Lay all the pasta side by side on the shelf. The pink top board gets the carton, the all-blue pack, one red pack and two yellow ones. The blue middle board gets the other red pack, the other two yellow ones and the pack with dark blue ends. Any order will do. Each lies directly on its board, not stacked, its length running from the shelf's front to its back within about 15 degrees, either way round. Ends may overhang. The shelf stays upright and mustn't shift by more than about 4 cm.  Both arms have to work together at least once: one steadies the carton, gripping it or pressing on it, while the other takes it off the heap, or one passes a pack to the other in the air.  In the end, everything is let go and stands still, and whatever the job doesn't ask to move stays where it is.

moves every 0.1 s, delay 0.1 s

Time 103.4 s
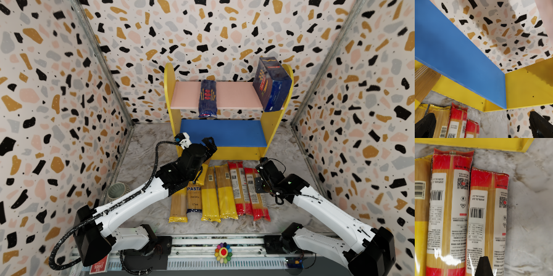C550 R567693338498586552600498507000 L506647362524528593561421508094

L503529509495506519500
L503546513491511529500
L500562514486516537500
L497574511482521542500
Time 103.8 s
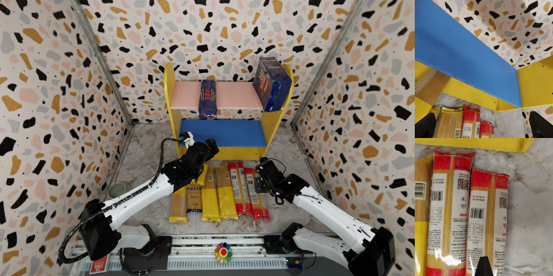C550 R567693338498585552600498507000 L507659367521538590577437509094

L494580505479526544500
L491582499476529543500
L487580493474531540500
L485573488474531535500
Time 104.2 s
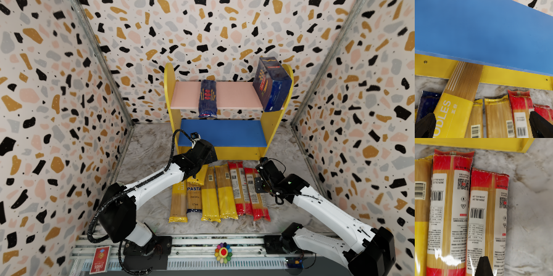C550 R567693338498585552600498507000 L504684371517565574597475499094

L484563484475529528500
L486550482478525521500
L490534483483519514500
L494520485488512508500
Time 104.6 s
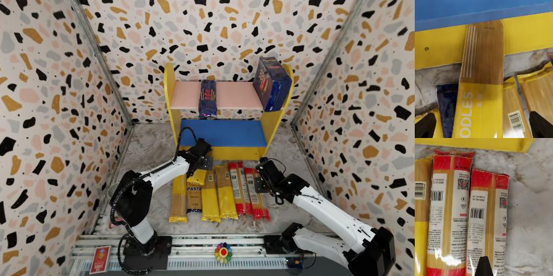C550 R567693338498585552600498507000 L499700368515581556598497479094

L496511487492508504500
L497507489493504502500
L496507490494502502500
L496507491494501502500
